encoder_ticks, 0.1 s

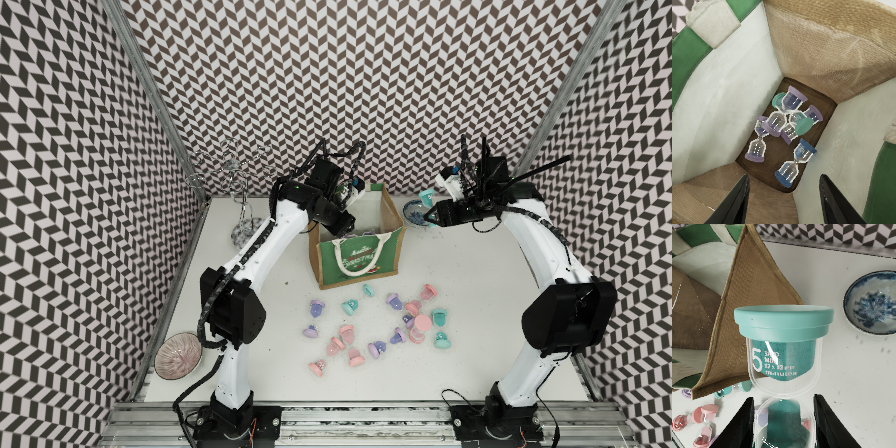R joints 2 103 102 -57 -32 -9, 437 -190 240, 41 55 -72, 45 -81 -36, 38. L joints -28 113 117 -60 10 19, 432 49 226, 40 -40 -83, -75 -66 -5, 51. Camera -112 62 883, 63 1 -77, 0 -100 -1
2074,3222,3212,1398,1679,1941,38,1735,3338,3383,1369,2159,2265,51

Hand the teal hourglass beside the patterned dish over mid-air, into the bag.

2139,3108,3093,1586,1544,1992,18,1719,3125,3149,1595,2216,2010,56
